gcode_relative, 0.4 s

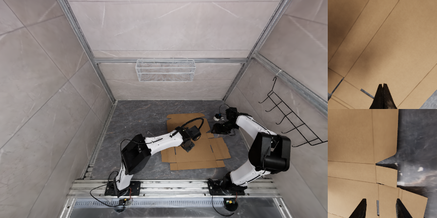R 332 -321 79, 14 26 -96, 4 -97 -26, 42. L 237 -92 75, 19 -24 -95, -77 -63 0, 0. Camera -51 66 801, 65 -1 -76, 0 -100 0

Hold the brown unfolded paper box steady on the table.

T2 G91 G1 X-0.6 Y-0.1 Z-0.2
